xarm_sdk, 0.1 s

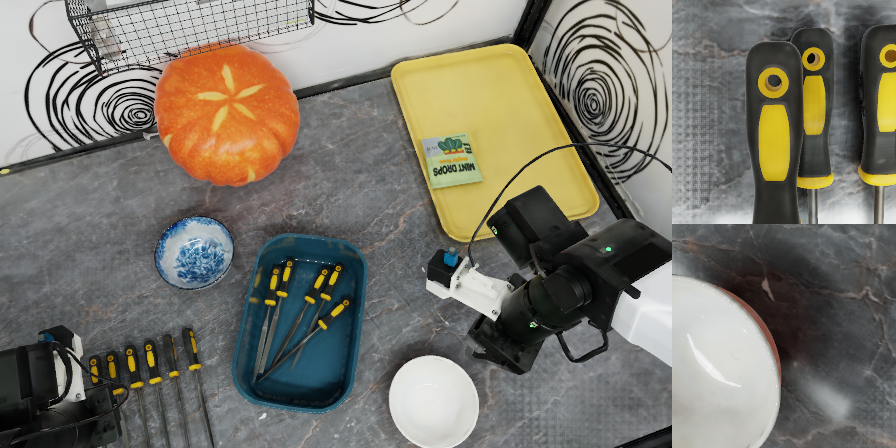R 220 -213 121, -1 31 -95, 55 -79 -26, 25. L 307 278 42, 29 -1 -96, -2 -100 1, 3. Camera 148 -3 754, 41 -13 -90, -31 -95 0
right.set_servo_cartesian([220.3, -212.8, 121.0, -164.6, -9.2, 32.5])
right.set_gripper_position(246)
left.set_servo_cartesian([307.2, 278.3, 42.1, 179.4, -16.7, -0.8])
left.set_gripper_position(28)

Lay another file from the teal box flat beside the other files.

right.set_servo_cartesian([220.3, -212.8, 121.1, -164.6, -9.3, 32.5])
right.set_gripper_position(256)
left.set_servo_cartesian([312.1, 286.4, 34.1, 180.2, -17.4, -0.7])
left.set_gripper_position(0)
